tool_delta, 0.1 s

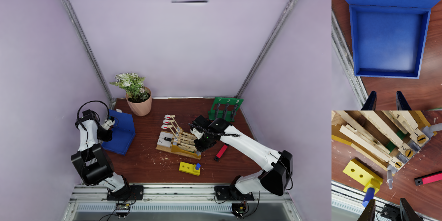R 192 719 324, -7 99 9, 89 2 45, 32. L -369 742 400, 6 98 19, 95 0 -30, 24. Camera 884, -1 77 64, 100 1 0

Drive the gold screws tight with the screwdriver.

R451455510508506525510 L500500500500500500501
